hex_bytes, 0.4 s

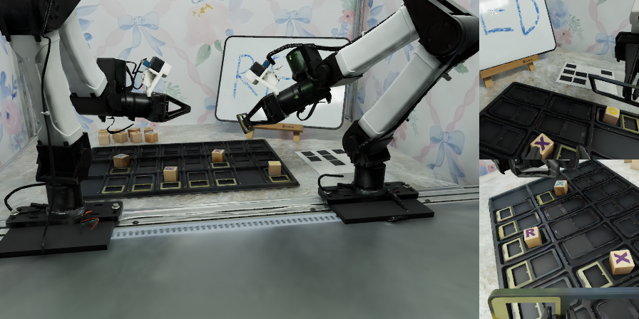R 21 232 960, -88 46 12, 22 17 96, 11. L -140 210 1003, 89 15 42, 44 -8 -90, 27. Camera 373, 0 32 95, 100 0 0

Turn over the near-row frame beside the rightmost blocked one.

92183380094AAA4688FFF8A3862ACF4E794781BB64
